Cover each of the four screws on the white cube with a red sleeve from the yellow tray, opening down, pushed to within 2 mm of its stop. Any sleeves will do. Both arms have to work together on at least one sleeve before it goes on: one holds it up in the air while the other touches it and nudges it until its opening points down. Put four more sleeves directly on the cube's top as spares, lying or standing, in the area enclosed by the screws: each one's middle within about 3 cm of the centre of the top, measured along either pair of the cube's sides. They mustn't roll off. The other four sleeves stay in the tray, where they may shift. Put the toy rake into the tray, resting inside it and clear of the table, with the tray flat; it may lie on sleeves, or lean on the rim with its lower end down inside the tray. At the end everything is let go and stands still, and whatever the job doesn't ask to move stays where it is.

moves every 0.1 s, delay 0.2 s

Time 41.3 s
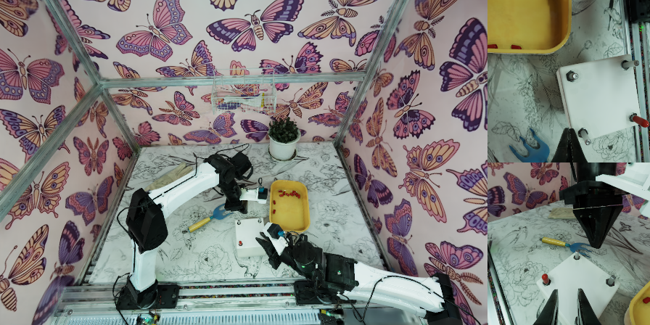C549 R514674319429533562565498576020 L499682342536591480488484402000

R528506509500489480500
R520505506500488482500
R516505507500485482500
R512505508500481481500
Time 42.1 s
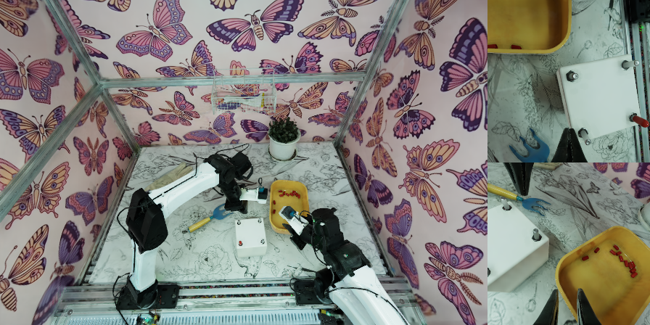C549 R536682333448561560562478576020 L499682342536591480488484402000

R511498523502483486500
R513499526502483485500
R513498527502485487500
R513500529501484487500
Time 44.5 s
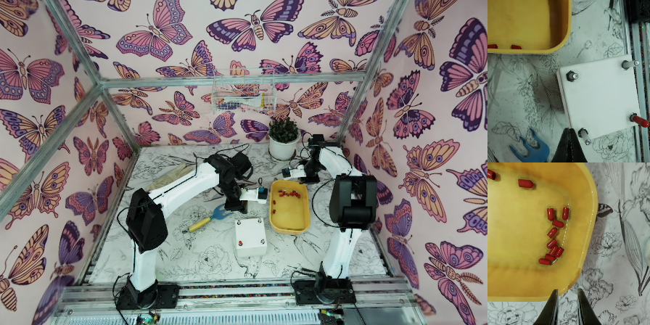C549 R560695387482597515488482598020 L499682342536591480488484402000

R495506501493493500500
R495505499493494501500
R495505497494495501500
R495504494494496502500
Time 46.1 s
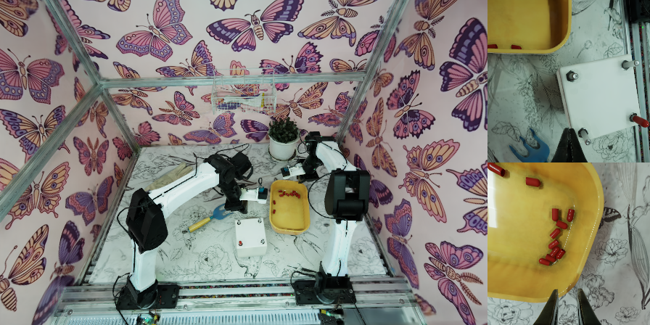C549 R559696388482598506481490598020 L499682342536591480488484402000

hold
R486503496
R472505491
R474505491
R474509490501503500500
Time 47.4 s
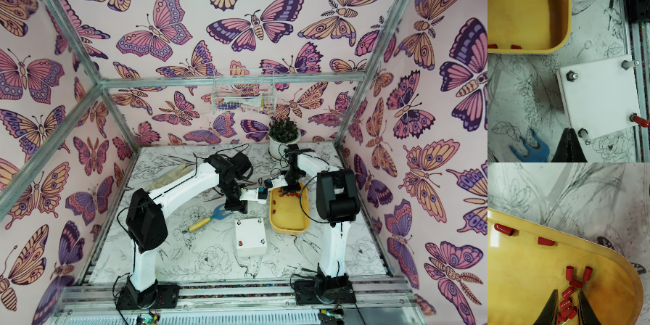C549 R541709381481598502478494597020 L499682342536591480488484402000

R501504502505504499500
R501503502504504499500
R501503502504503498500
R501501502504503498500
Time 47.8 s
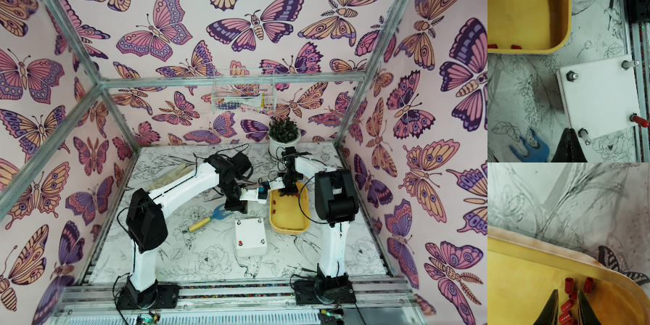C549 R540711381480598504479492598020 L499682342536591480488484402000

R502503501503503498500
R503505501502503498500
R504504501502503498500
R505503500502503498500
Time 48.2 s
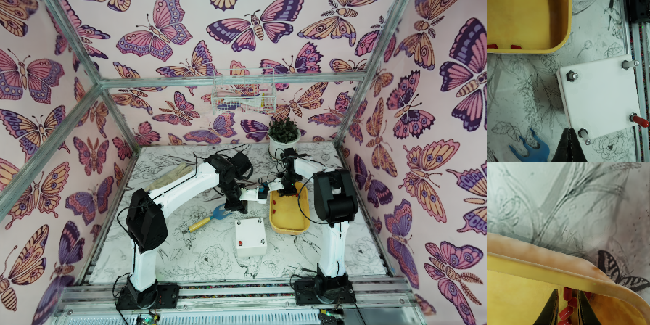C549 R539712381480598505479491597020 L499682342536591480488484402000

R505503499501503498500
R505502499501503498500
R505502500501503498500
R505502499501503498500
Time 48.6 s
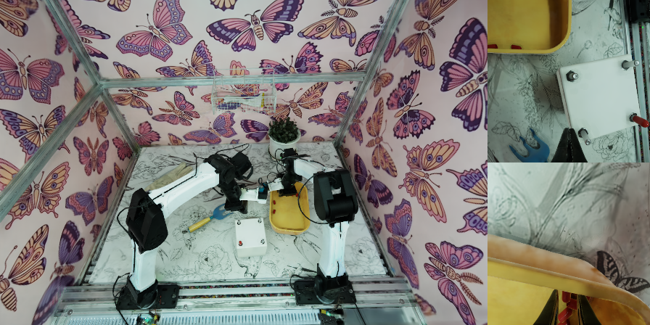C549 R539713382480598506479490597020 L499682342536591480488484402000

R504501499501503498500
R503499500
R502496502
R501495502
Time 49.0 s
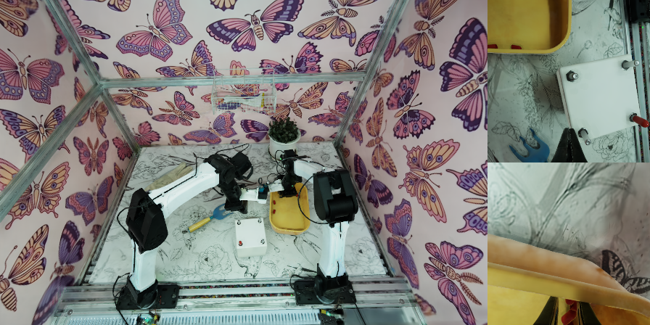C549 R540714381482598506482491598020 L499682342536591480488484402000

R500495501
R500496501
R500497501
hold
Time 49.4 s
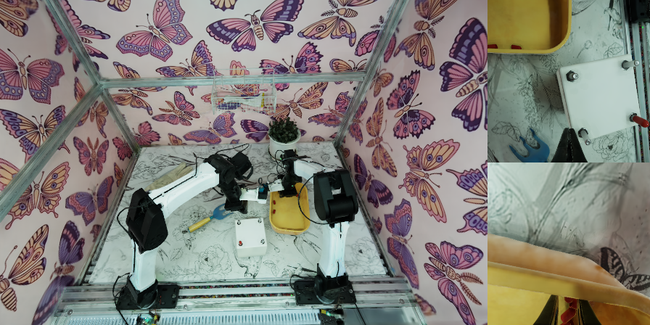C549 R540714381482598507482490598020 L499682342536591480488484402000

hold
R500502500
R500505500
R500508500
R500510499
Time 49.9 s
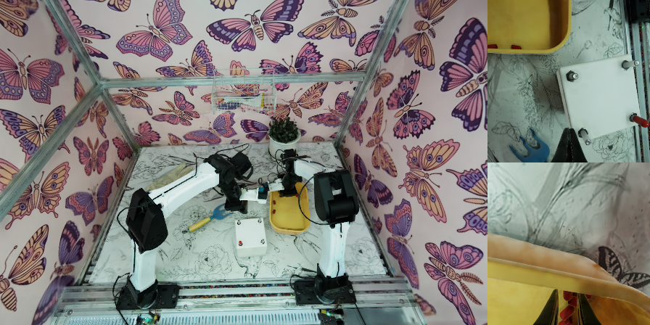C549 R540713382482598508482489598020 L499682342536591480488484402000

R500510500
R500511500
R500509500
R500509499
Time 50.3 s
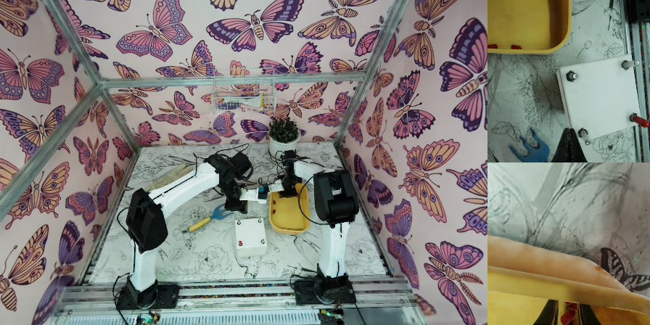C549 R540715382482598508482488598020 L499682342536591480488484402000

R500508499
R500508499
R500507499
R500507498
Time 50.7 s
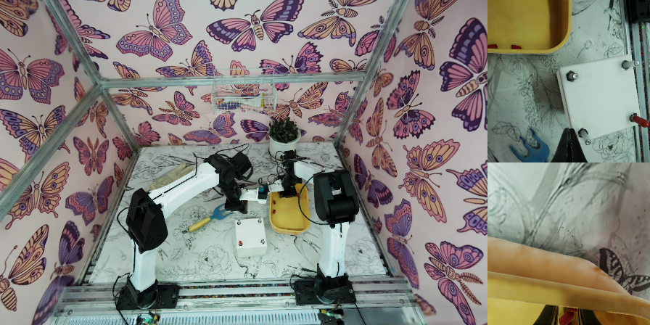C549 R540715382482598509482488598020 L499682342536591480488484402000

R500507498
R500507498
R500505499
R500503499
hold
R500500500500499500495
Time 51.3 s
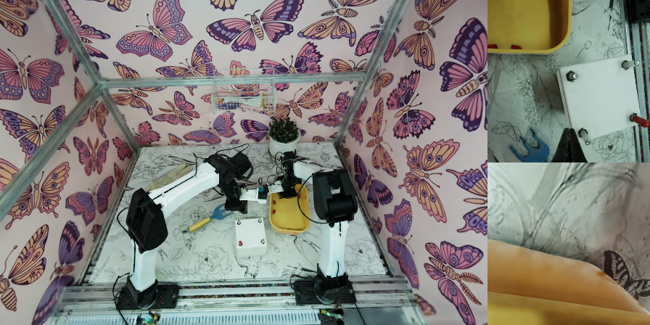C549 R540717381482598507482489598020 L499682342536591480488484402000

R500500500500499500495
R500500500500499500494
R500500500500500500494
R500499500500500500495
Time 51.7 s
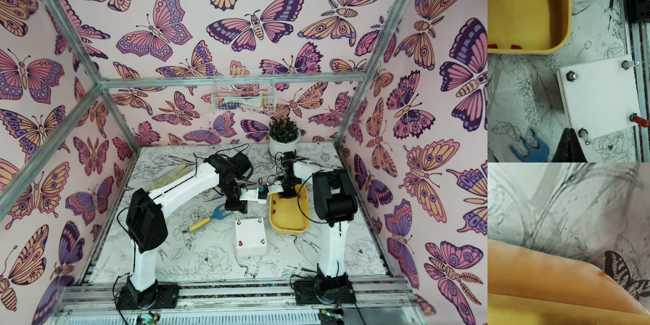C549 R540717381482598507482489598015 L499682342536591480488484402000

R500500500500500500495
R500500500500500500495
R500500500500500500495
R500499500500500500495
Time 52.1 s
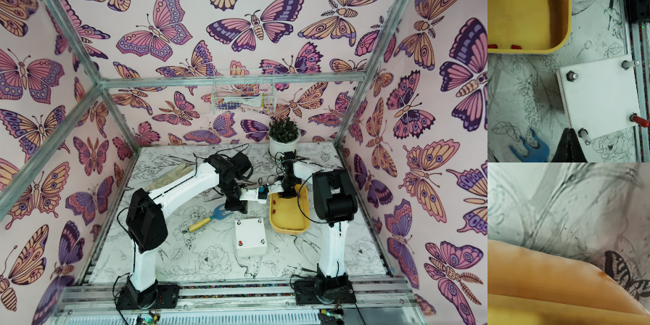C549 R540717381482598507482489598008 L499682342536591480488484402000

R500500500500500500495
R500499500500500500507
hold
hold
hold
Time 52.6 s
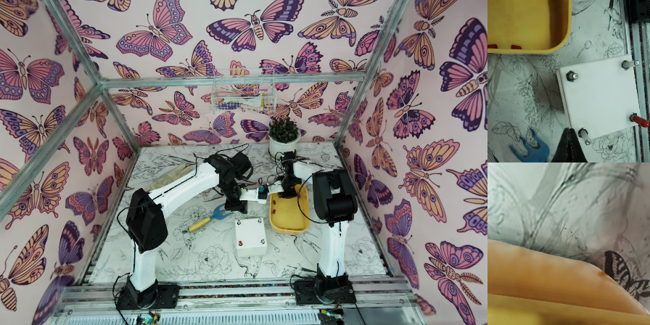C549 R540717381482598507482489598008 L499682342536591480488484402000

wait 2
R500492500
R500485500
R501475498499502501500
R502466498499504501500
R506468490498510501500
R509471482496516501500
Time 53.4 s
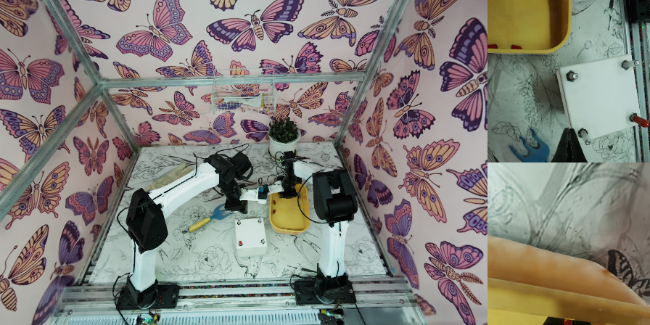C549 R540715380483598504482493598008 L499682342536591480488484402000

R512486478494521501500
R514503476492524500500
R511515482493520500500
R506517490496515500500
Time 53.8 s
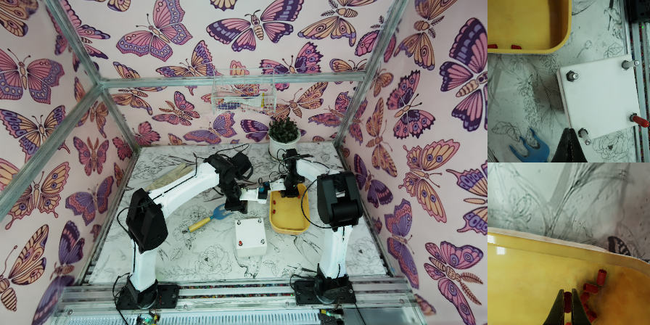C549 R543711375483599502497498600008 L499682342536591480488484402000

R503511501500510501500
R502508504502507501500
R502506504501505500500
R502505502500504500500
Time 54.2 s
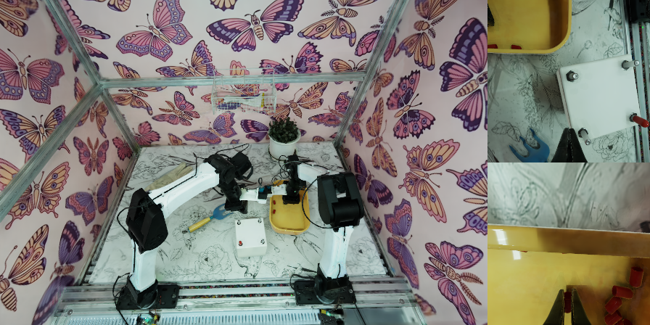C549 R544715372484599500507502600008 L499682342536591480488484402000

R502503501500503500514
R502502501500503500513
R502501501500502500508
hold
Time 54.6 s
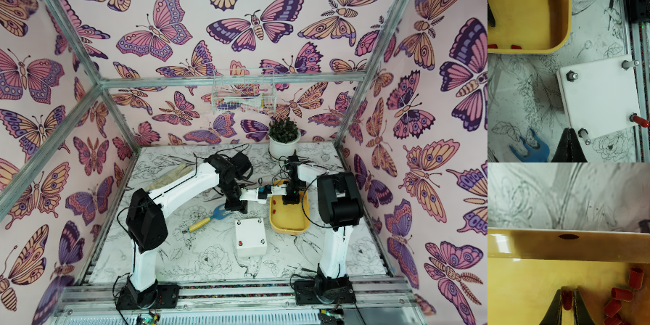C549 R544716372484599500507502600017 L499682342536591480488484402000

R502493501
R501484501
R503477500500501495500
R506471501500501490500
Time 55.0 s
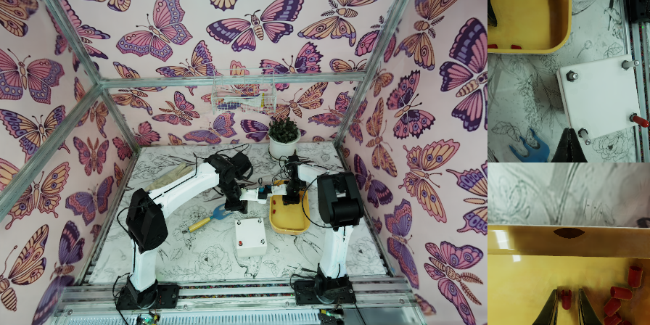C549 R544716372484599499509502600021 L499682342536591480488484402000

R508468502500500486500
R508468500500500484500
R505475498500499488500
R504482496500499492500
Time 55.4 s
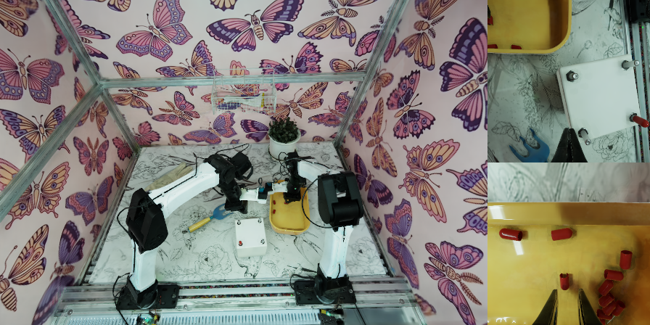C549 R547710373493600498511502599021 L499682342536591480488484402000

R504487496500522495500
R501487499501545497500
R499487501502563497500
R499487501502572498500
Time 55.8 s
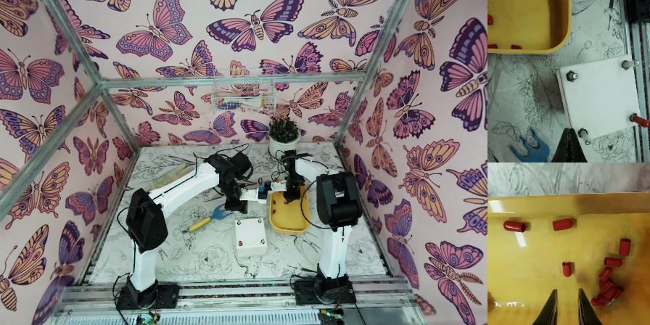C549 R548709372499600496526504597021 L499682342536591480488484402000

R498487502502576498500
R498487502502578498500
R498487503503580498500
R497487504503581498500
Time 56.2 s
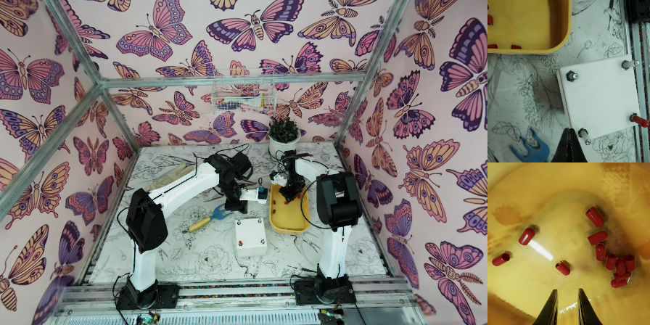C549 R548709372500600495583503556021 L499682342536591480488484402000

R497487504503581498500
R497487504503581498500
R497487504503581498500
R497487505504581498500
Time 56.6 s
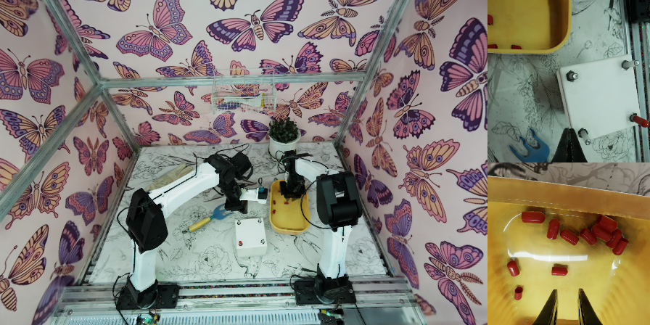C549 R548709371500600495598499482021 L499682342536591480488484402000

R496487505504581498500
R496487505504581498500
R497487505504581498500
R496487505504581498500
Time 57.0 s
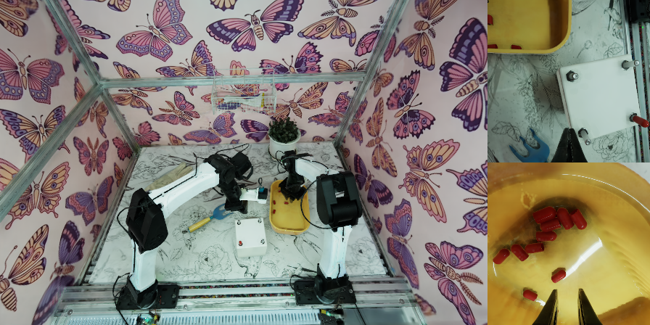C549 R548709371500600495557496418021 L499682342536591480488484402000

R496487505504558499500
R496487505504536499500
R497487505504518499500
R497487505504508499500
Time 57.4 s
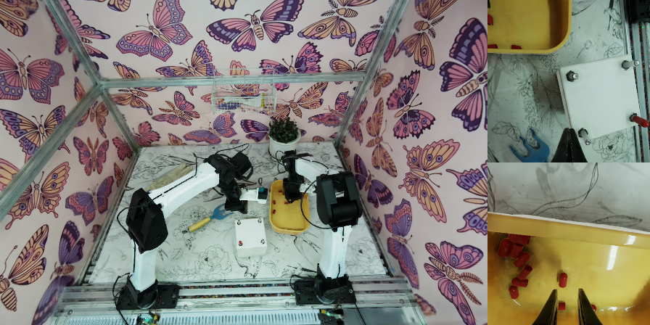C549 R548709371500600495497495400021 L499682342536591480488484402000

R497487505504503499500
R497487505504501499500
R498488505504500499500
R499490503503499499500
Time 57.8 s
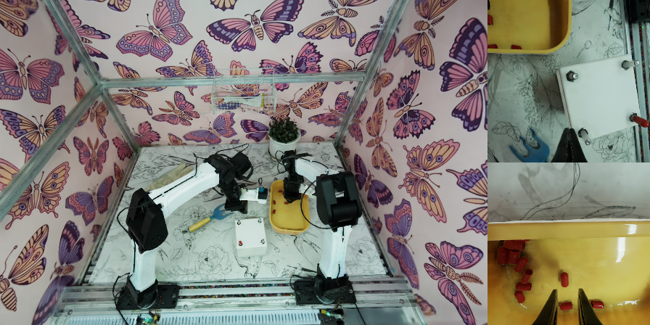C549 R547709372499600496489496401021 L499682342536591480488484402000

R501494501
R502498500
R502501499
R502501499
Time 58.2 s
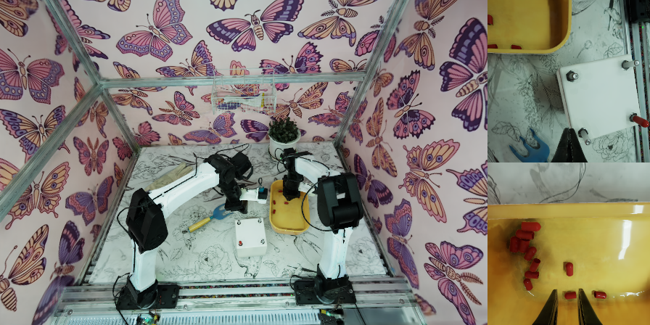C549 R547706373499600499489499401021 L499682342536591480488484402000

hold
hold
hold
R502510499500499498500
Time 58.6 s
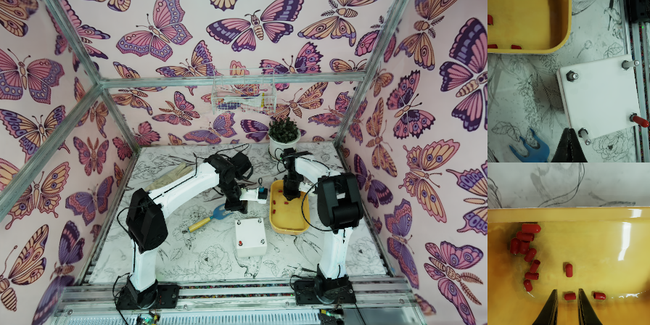C549 R547706373500600499489499401021 L499682342536591480488484402000

R503517499499498496500
R503519499499498495500
R502523497498498495500
R503527496497499496500
R503528495497499496500
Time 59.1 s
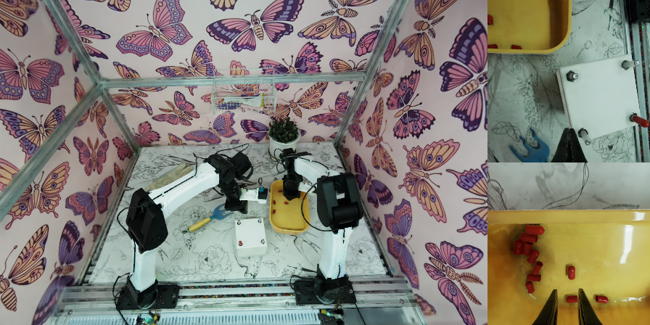C549 R548706373504600501490501400021 L499682342536591480488484402000

R503525496497499497500
R502523497498499498500
R501523497
R501524495497500499500
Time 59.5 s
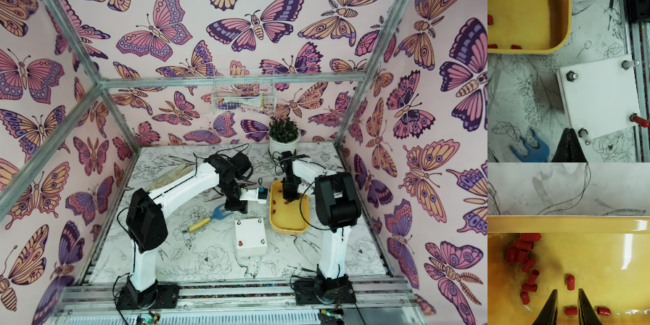C549 R548710373506600501491501400021 L499682342536591480488484402000

R501524495496500499500
R501522496497500499500
R501519495497500499500
R501517495497500499500
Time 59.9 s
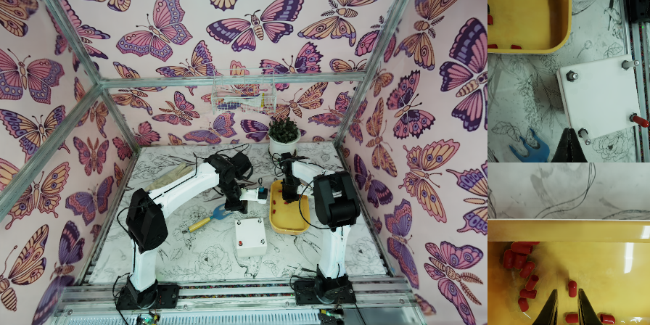C549 R548713373506600501491501400021 L499682342536591480488484402000

R501516495497500499500
R501516494497500499500
R501516494496500499500
R501513494497500499500
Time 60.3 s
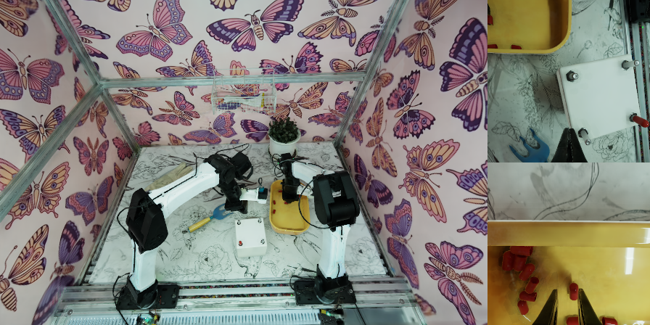C549 R548714374506600501491502400021 L499682342536591480488484402000

R500507497
R500502499
hold
hold
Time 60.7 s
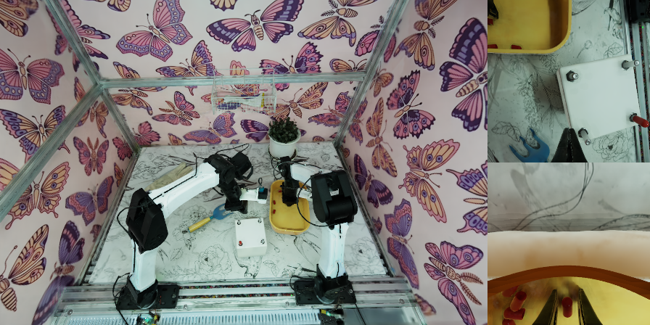C549 R548717372508600498491499400021 L499682342536591480488484402000

hold
R500499500500500501495 L502497499501492498500
R500499500500500501495 L504495498502485496500
R500499500499500501495 L506491496502478494500
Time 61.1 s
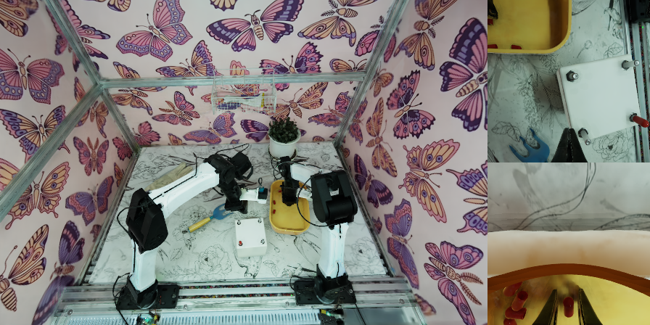C549 R548717372508600499491499400019 L499682342536591480489483402000

R500499500500500501495 L509483498505475491500
R500499500500500501495 L513478501506473489500
R500499500500500501495 L513480504505472488500
R500499500500500501495 L514482506504472488500
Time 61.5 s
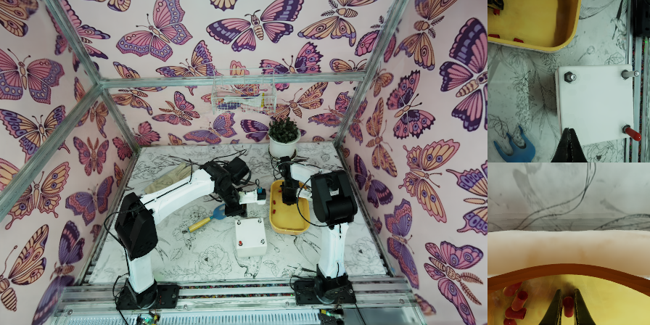C549 R548717372508600499491499400012 L499682339541590487506483402000

R499499499500500501495 L513484506504472488500
R499491499499500501495 L513483506503472487500
R499484499500500501495 L513481506503472485500
R499474498501497501495 L514479507503472484500
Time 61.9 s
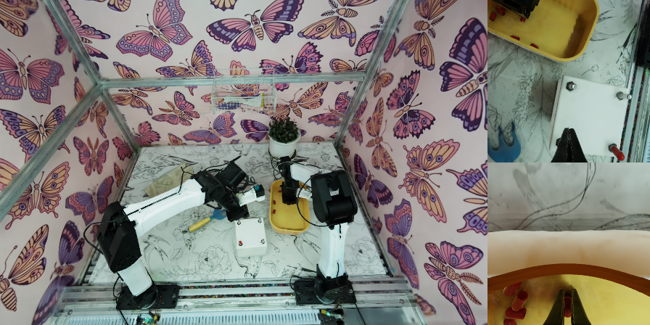C549 R548717372508600499491499400008 L502679337551586501532483407000

R499464499503495501509 L514479508503472483500
R499458499507489502500 L514478508503472482500
R499458496509483504500 L513478508502472481500
R499463491510478504500 L513476508502473479500
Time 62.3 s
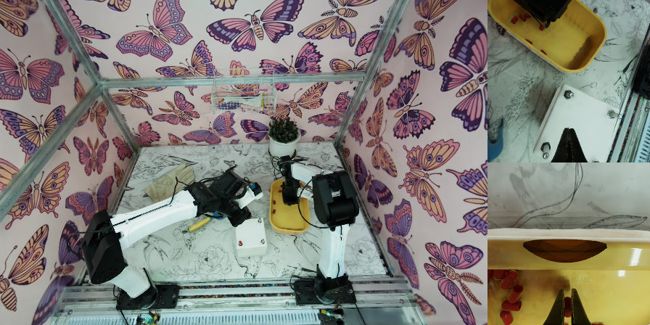C549 R548712370506600498495499400008 L504677335558580514551478417000

R498470486509476503500 L513475509502474478500
R497474487510474503500 L512474509501474477500
R496474491512473503500 L512473509501475476500
R495474492513473503500 L512472509501475475500
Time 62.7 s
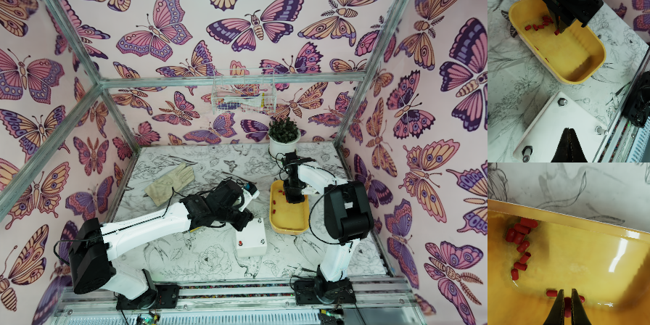C549 R548702366501600508515507401008 L506675334564572526564468430000

R493473493514473502500 L512471508500476475500
R492473494515473502500 L511470508500476474500
R491473494515472501500 L510469508500477473500
R490473494516472501500 L509470508500477472500
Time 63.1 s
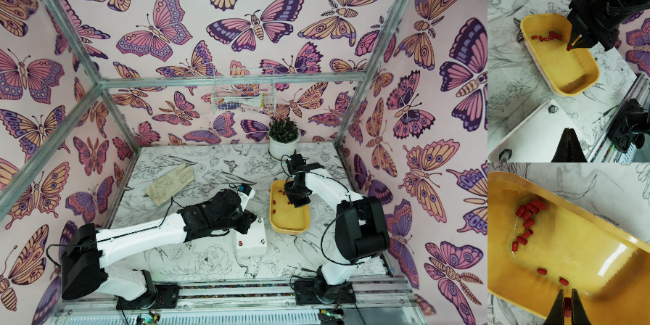C549 R548695361495598517539518410008 L509672333569562538570455445000

R489473494516472500500 L509469508500478471500
R488473493517472500500 L508468508499479470500
R487473494517473499500 L507466507499480469500
R487473494518473499500 L506465507499480468500
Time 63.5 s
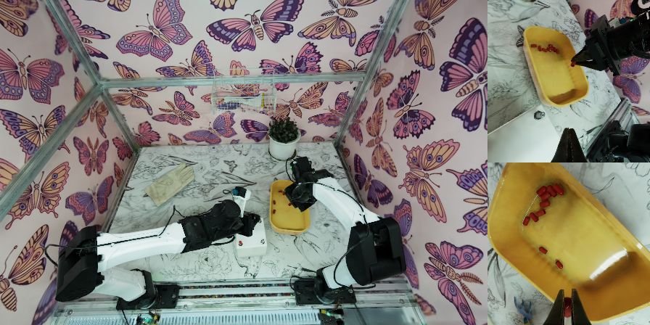C549 R546688356489596527560528425008 L512671332572550548569440459000

R486473494518474498500 L506464506499481467500
R486472495519474498500 L505465506499482467500
R485472495519474497500 L504468506498483467500
R486472496520475497500 L504472505497485467500
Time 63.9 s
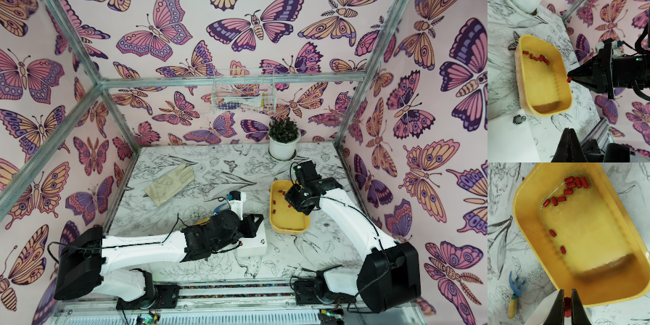C549 R543682352482591537576537447008 L515666331575533558557423471000

R485472496520475496500 L504475504497486468500
R485471496521476496500 L503475503497487467500
R484471497521476496500 L502473503497488467500
R483471497522476496500 L501473502497489466500
